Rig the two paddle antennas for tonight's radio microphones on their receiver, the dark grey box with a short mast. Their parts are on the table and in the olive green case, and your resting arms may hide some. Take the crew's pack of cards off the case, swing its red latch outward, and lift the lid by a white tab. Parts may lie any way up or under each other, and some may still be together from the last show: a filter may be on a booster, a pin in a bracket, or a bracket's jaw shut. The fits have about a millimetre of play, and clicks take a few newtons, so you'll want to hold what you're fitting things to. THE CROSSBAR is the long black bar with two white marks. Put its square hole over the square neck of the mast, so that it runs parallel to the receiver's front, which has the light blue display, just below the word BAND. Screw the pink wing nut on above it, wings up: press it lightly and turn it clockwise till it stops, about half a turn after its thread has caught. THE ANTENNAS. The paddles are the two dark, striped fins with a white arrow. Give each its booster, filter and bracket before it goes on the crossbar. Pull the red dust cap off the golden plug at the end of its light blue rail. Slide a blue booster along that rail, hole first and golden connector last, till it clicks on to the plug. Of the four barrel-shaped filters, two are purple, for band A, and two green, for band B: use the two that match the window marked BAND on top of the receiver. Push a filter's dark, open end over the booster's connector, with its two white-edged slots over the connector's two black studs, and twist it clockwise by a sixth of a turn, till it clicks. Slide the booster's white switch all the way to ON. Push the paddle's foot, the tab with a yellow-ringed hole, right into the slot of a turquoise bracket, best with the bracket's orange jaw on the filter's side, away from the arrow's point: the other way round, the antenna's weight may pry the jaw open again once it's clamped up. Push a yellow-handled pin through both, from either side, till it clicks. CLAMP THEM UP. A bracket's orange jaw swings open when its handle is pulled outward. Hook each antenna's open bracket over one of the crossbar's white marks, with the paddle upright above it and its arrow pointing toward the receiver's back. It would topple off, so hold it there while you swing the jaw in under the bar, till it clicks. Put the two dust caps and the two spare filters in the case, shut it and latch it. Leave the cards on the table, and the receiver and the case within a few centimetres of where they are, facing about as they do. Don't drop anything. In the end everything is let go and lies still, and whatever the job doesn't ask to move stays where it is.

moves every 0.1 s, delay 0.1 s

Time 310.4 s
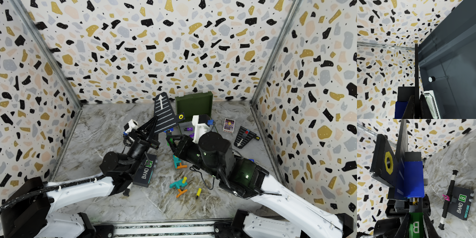C551 R494625334430527567551584520017 L484621352549450572448417477005

R501500502 L502500498
R501500502 L502500498
R501500502 L502500498
R501500502499499507490 L501500499
R500500503498497514490 L500500500500500500496
R500500502497496520490
R500498500496495524490 L500498499
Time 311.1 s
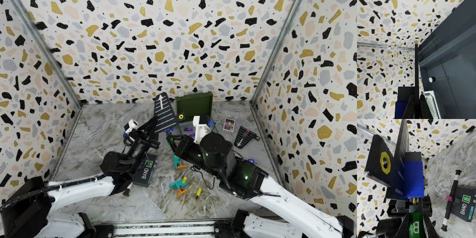C551 R494625334428522566545587521017 L484621352549451572449417478005

R499496500496495525490 L499497498
R499495500496495526490 L499496497
R498494500495495526490 L498496497
R498494500495495527490 L498495497
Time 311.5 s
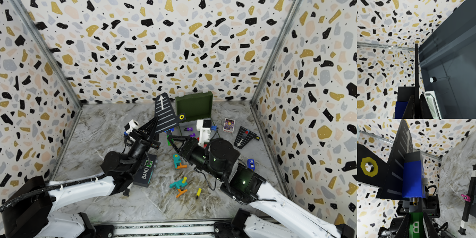C551 R495626334422505562522596519017 L484622353549451572449417478005

R499494500495495527490 L498495497
R499494499496494527490 L499495497
R499494499496494527490 L499495497
R499494499495494527490 L499495496
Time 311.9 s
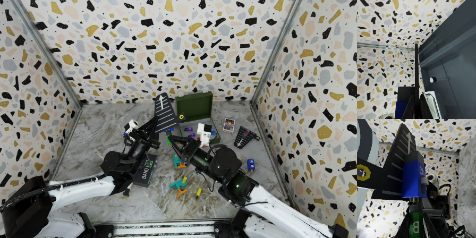C551 R494626335420487559496599516017 L484622353549451572449417478005

R499494499496494527490 L499495496
R500492499496494527490 L499496497
R501492498496494527490 L499496497
R501491499496494527490 L499497497
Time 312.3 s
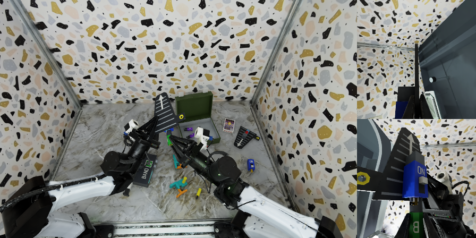C551 R494626334423468556470594512017 L484622353549451572449417478005

R501493499496494527490 L500497497
R500496500495495527490 L500498498
R501497501495497519490 L501500498
R501497501496499511490 L501500498
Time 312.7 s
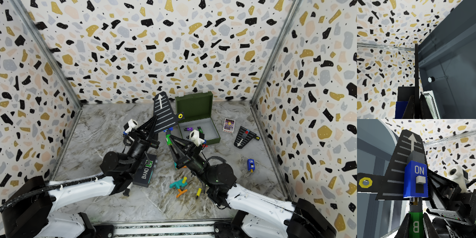C551 R494625334430451552446584508017 L483621352548449572448418477005

R501497501496500505490 L502500498
R501497501496500504490 L502500498
R501497501496500504490 L501500498
R501497501496500504490
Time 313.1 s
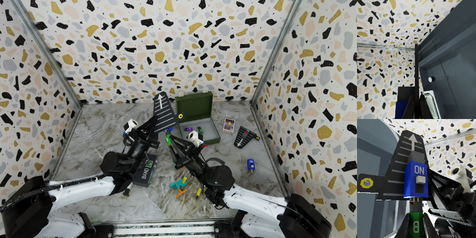C551 R494625334432448552443582508017 L483621352548449572449418476005

R501497502496500504490
R501497502497499503490
R501497502498499502490
R501497501
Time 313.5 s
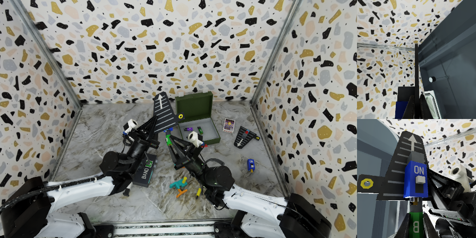C551 R494625334433448553442581506017 L483621352548450572449417477005

R501498501
R501498502
R501498502
R501499500 L501500500
R501501499500500500490 L500500500500500500497
R501502500500500500514
R500501500500500500514
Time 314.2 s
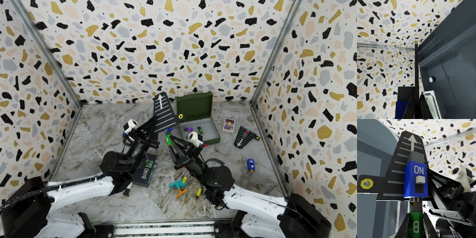C551 R494625334433448553441581505018 L483621352549450572449417477005

R500501499500500499511
R489505491503495493500 L491503511499494500497
R484507488504493491500 L490507516497492501496
R482507485506491490500 L491507515497492501496
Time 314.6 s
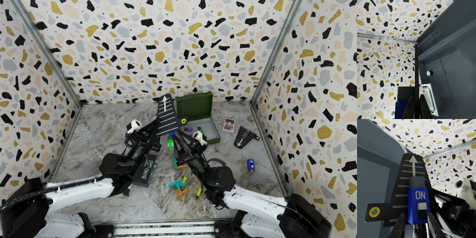C551 R499624338443446562435576507029 L486619348554448566446418479005

R481507485506491490500 L492507514497492501496
R482507486505491490500 L494507511497493501496
R483506487505491491500 L497507508498495502496
R486505488504492493500 L500506506498497502496
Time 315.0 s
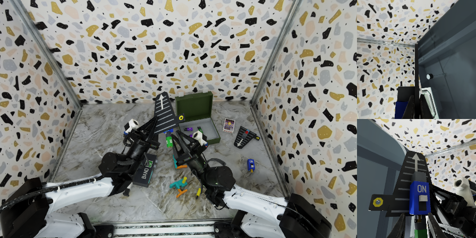C551 R498624338441447560438578508029 L484619350550448569447419477005

R489503490503493496500 L502506504
R493502492502494497500 L503505502
R495501494501496499500 L503503501
R497501496 L502502500
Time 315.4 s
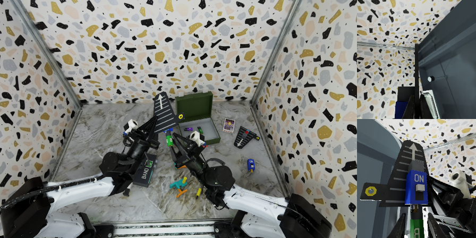C551 R495625336435448556442581507029 L484620351549449571448418477005

hold
hold
R502500501
R502500501
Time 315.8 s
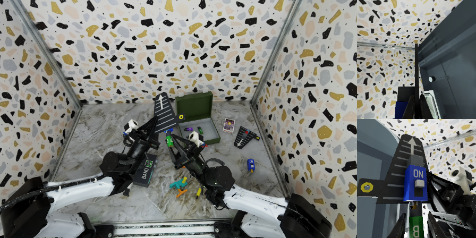C551 R494626335434449554442581506030 L484621352549450572449417477005

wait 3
R502499501
R502499501
hold
R509505494
R516511488
R518519487501501495531
R515522490502502491530
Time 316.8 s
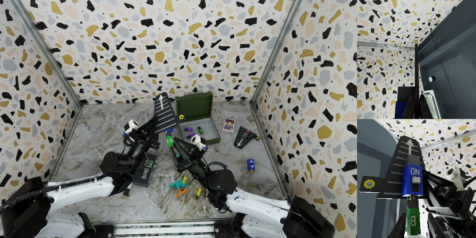C551 R497629332433449555443582505037 L484621352549450571449417477005

R503525500502503483516 L496501494502501508496
R492532510502504476500 L491502489503501516496
R484536517501503470500 L485506483503502523496
R481538519501502468500 L482507478504502526496
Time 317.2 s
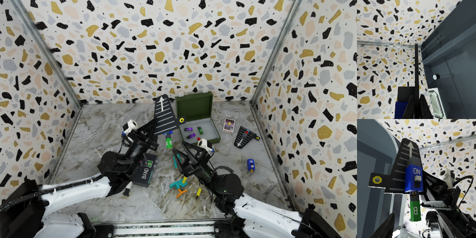C551 R501634331430456556452587509059 L483622350554454570456413478005

R482534519501501468500 L484518475503504528496
R484529518502499469500 L487531476502505531496
R486529517501498470500 L490543476500506532496
R489532517500497469500 L490547474500506532496
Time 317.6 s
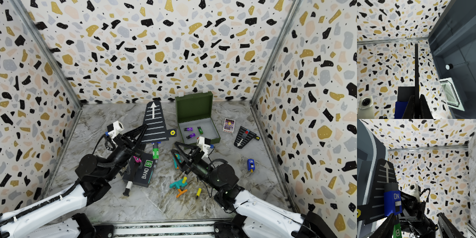C551 R497644337422477558479597510059 L475622342566464566475407473005

R491525511500496477500 L495538481500505525496
R494525510499495477500 L496538481502505524496
R495526510498494476500 L496540482503505525496
R497527513498494473500 L495543479506505527496
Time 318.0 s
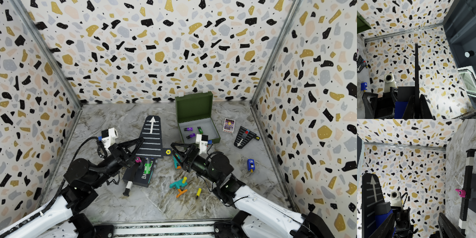C551 R496653341417498556502600508059 L472632334577480561496404473005

R499528513497493472500 L495540478509506527496
R501533511495492471500 L498538480512507527496
R503535510493492471500 L500538482513507527496
R503535509492492471500 L501535484515507526496
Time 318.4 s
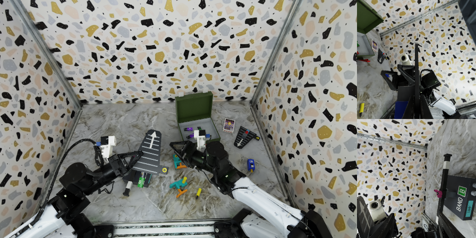C551 R496660346417521552527596505059 L470642327584495554517408465005

R504534508492492471500 L501532484516507525496
R505534508492492471500 L501528485518508524496
R506534508492493471500 L502526486519508523496
R507534508493494471500 L502524487520509522496
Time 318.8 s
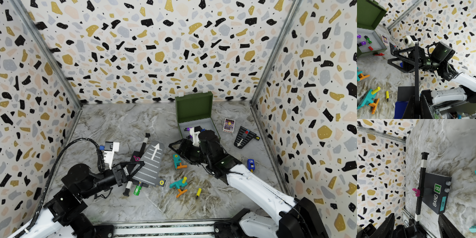C551 R497669350423546545552586501059 L470650323588508547533420450005

R508534509493495471500 L503521488521510521496
R507533509495495471500 L504519488522511520496
R507532510496495470500 L504516488523511519496
R506532508497494470500 L505512488524512517496
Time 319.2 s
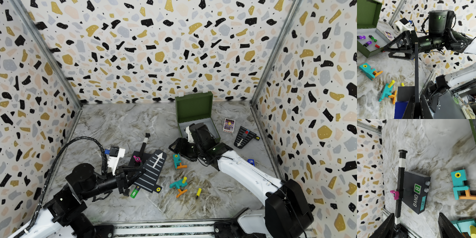C551 R498679354436567538572569498059 L471657319590518541542438434005

R505531508497493470500 L505510488525512516496
R507531507497493470500 L506508489525513515496
R508531507498493469500 L507508490525513515496
R510531505498492469500 L507507492525514515496
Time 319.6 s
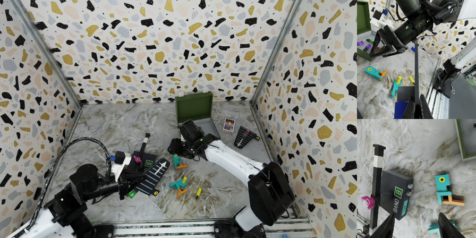C551 R497688357454582533588548502059 L472661316591524534541460418005

R510530505497491469500 L507505492525514514496
R512532505497490470500 L507501492526514512496
R512533505497490470500 L508498492527515511496
R513539504497491473500 L508496493527516510496
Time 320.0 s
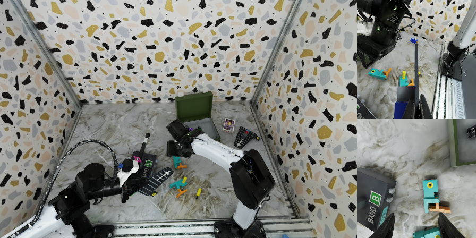C551 R497697360474592529597524510059 L474666314591532527534483407005

R511543505497492477500 L509496494526516510496
R510532504498494483500 L507494495521512507496
R508517503499496489500 L507495494521512506496
R504503502500498494500 L507497494521513507496
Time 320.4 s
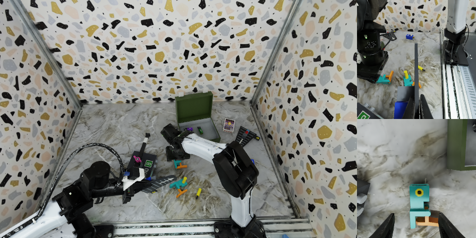C551 R499709361491596525598505517059 L476669312590538521521504402005

R502498502500499496500 L507497494524515508496
R502499501500499497500 L508497493525516508496
R502499500500499497500 L508498493525518507496
R503501498499499496500 L508499492525518507496
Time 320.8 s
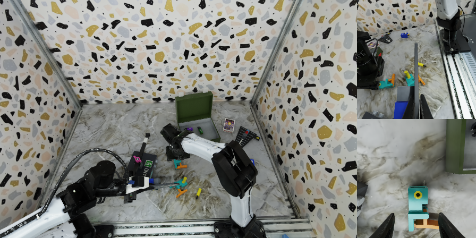C551 R499709362492596527598504518059 L478671310589543516506524403005

R503502498498499497500 L508498492525519507496
R502503498 L509498491525519506496
R503504497 L509498491525520506496
R502503498 L508500491524520506496
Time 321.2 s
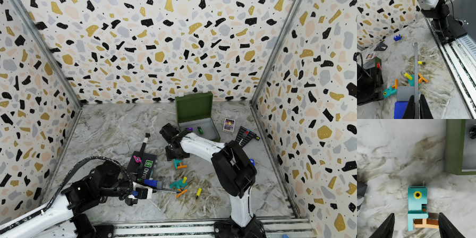C551 R500708362493596526598502519059 L480674308588547510487543411005

R501501499 L507500491524520505496
L507500490524521504496
L507500489523521504496
L508500489523522504496
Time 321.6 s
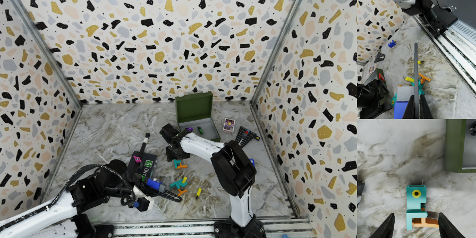C551 R500709362494597525598501519059 L482677306585552504468559426005

L507499490521521503496
L506500491520520503496
L505499492516517502496
L505499491515516502496
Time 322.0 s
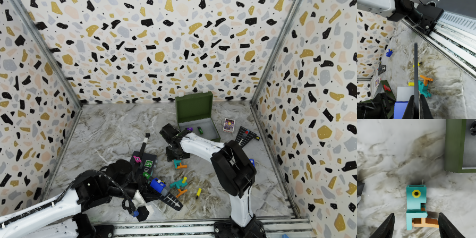C551 R500709362494597525598501519059 L484679304583556498453570446005

L505499490515516501496
L505499490514516501496
L503497493510512501496
L502495496506508500496
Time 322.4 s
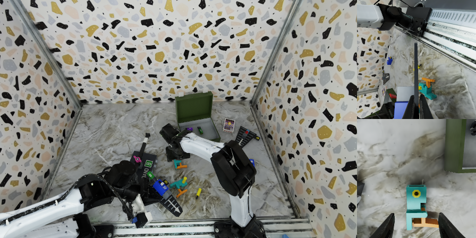C551 R500709362494597525598501519059 L485680302581558495444575463005

L502493496503505499496
L502494496501503499496
L502494496
L502494496
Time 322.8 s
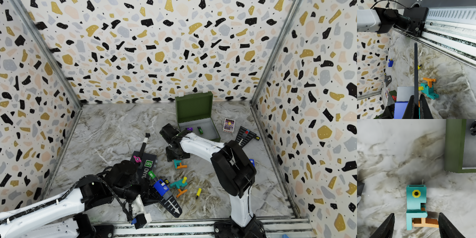C551 R500709362494597525598501519059 L485680302581558494443576468005

L501494497
L501496498
hold
hold
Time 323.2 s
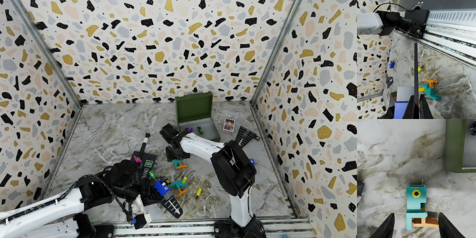C551 R500709362494597525598501519059 L485679301581558493443576469005

hold
hold
hold
R498507506501500500500
R497514512502500499500
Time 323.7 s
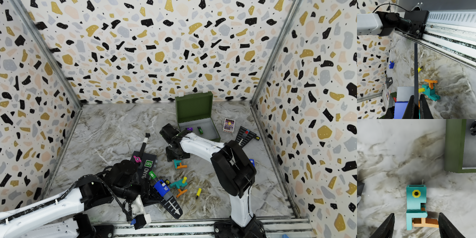C551 R500709362494597525598501519059 L485679301581558492443576469005

R497513512
R497513510
R498510509
R499507509503500500500
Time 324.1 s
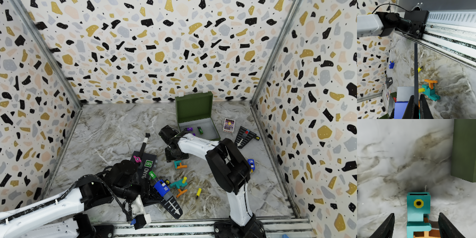C551 R499714364495597524598500519059 L485679301581558492443576469005

R501509508
R502509506
R503509506
R505510505
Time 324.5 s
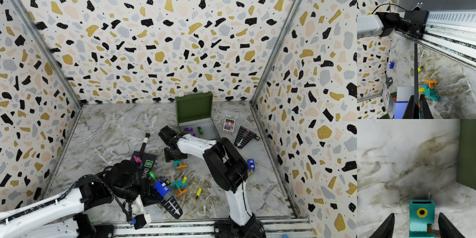C551 R497716365494596526598501519059 L485679301581558492443576469005

R506511503
R508512502
R509512500
R510511499
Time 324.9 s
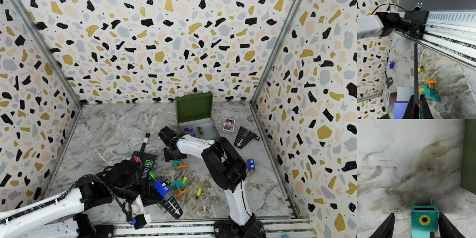C551 R496718366493596527598502520059 L485679301581558492443576469005

R510509499
R509507499
R510507499
R509506498500500498460
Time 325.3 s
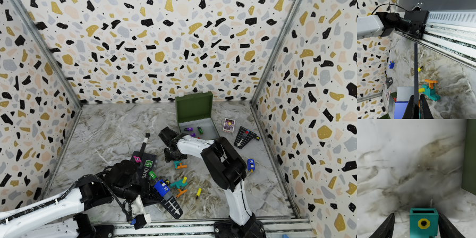C551 R497720366493596527598502520059 L485679301581558492443576469005

R506503500500500499460
R502501500500500499460
R501500500500500500467
R501500500500500500467
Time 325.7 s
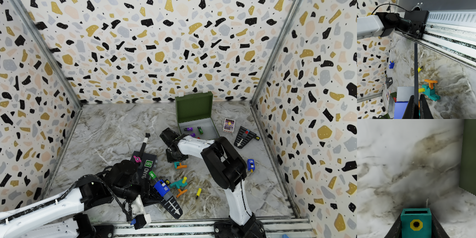C551 R499721366494596526598501520034 L485679301581558492443576469005

R501500500500500500467
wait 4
R501488500
R501477500
R501463499500498500490
R499448499500496501490
R495444497500488505490
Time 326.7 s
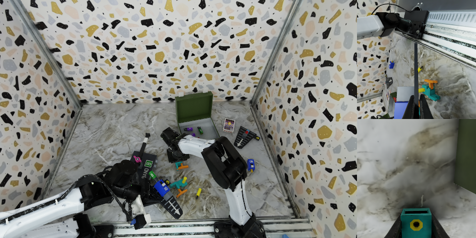C551 R501719365497597524598499520034 L485679301581558492443576469005

R493447493500481508490
R495460486498476510490
R494470482496473510490
R493478478496471511490
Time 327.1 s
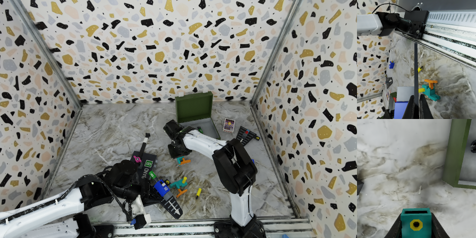C551 R502708365489597523594503534034 L485679301581558492443576469005

R491481477497470512490
R490480477499470513490
R487478479501470515490
R486477481502470516490
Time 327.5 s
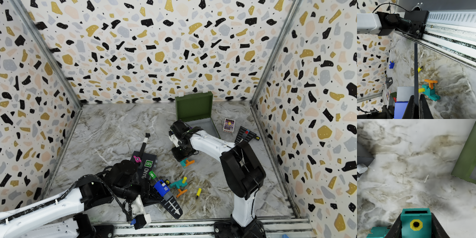C551 R504706359478597515582510556034 L485679301581558492443576469005

R485477481503469516490
R486478481504469515490
R486478480504469515490
R486478479504469515490
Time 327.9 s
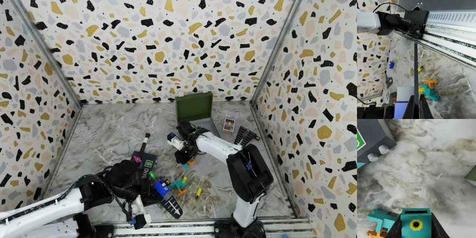C551 R504704355467594508564516575034 L485679301581558492443576469005

R487479479504469515490
R488480477503469515490
R490480475503469514490
R490480474502469514490
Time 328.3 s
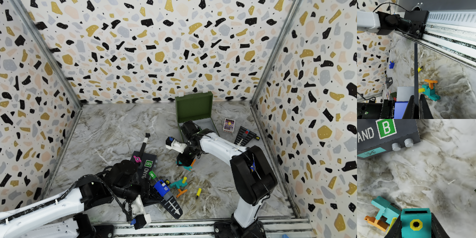C551 R503703351458591501540518590034 L485679301581558492443576469005

R491479473501469514490
R491479472501469514490
R492479472500469514490
R491479472500469515490
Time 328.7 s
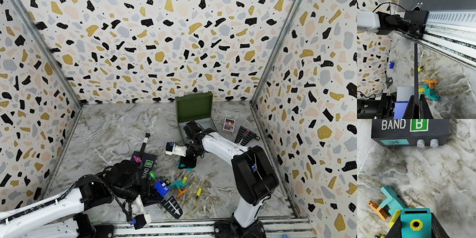C551 R504702346452588491513517598034 L485679301581558492443576469005

R491478473499469515490
R491477474498470516490
R491477475497470516490
R492478474496471516490 L501489501497501496496
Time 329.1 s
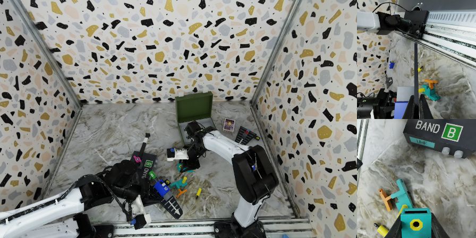C551 R504699341450584480484514598034 L485679301581558492443576469005

R492478473495471517490 L502478502494501493496
R492476474495474517490 L502467503491502489496
R492476476494478517490 L502463503489501488496
R493476478494482515490 L501467500489502488496
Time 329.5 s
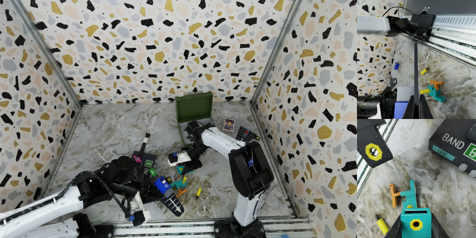C551 R504697337449579466457510590034 L486673303585552490448579467005

R493478481493487513490 L501476496490502491496
R492476481493486515490 L500484496493502494496
R492474480493485516490 L500490497495501496496
R492475482492487515490 L499493498497501498496
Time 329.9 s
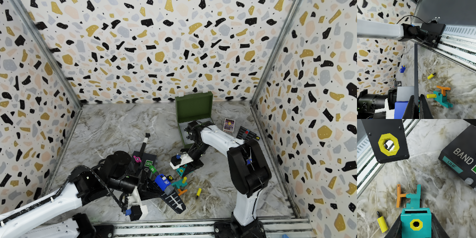C551 R504695334448575458442505581034 L487667303588545486454580462005

R491475482492491512490 L499494499497500498496
R489476483492495510490 L499495500
R488476483492497508490 L499496500
R487476483492498508490 L499496500
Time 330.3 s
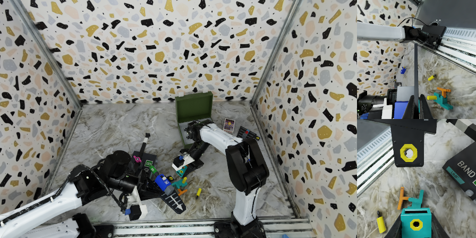C551 R504693332448571453434501575034 L487667302589543485454580460005

R487475484492499507490 L499497500
R487475484492499507490 L500498500
R487476485492499506490
R488477486492500506490
